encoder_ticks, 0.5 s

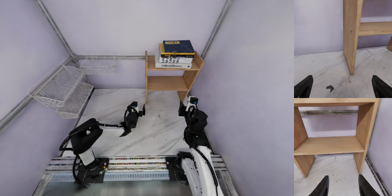R joints -7 40 37 -2 -4 1, 307 -321 303, 99 -5 -10, -5 -100 -1, 46. L joints -51 107 49 53 -42 -2, 382 1 174, 98 -18 -6, -18 -98 -1, 92. Camera -56 -61 795, 63 -1 -77, -1 -100 1
1968,2503,2466,2021,2003,2054,46,1468,3266,2606,2653,1574,2026,92

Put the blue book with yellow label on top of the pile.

done
